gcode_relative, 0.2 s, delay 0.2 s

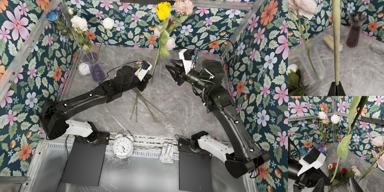R 257 -94 418, 61 79 -13, 79 -61 -1, 35. L 288 -5 274, 63 -69 -35, -74 -67 -1, 3. Camera -183 -6 946, 46 3 -89, 8 -100 1

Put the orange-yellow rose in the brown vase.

T1 G91 G1 X0.0 Y0.0 Z0.0 A0.0 B0.0 C0.0 S34.3
T2 G91 G1 X1.6 Y-3.8 Z3.7 A-0.7 B-1.5 C-1.3 S0.0
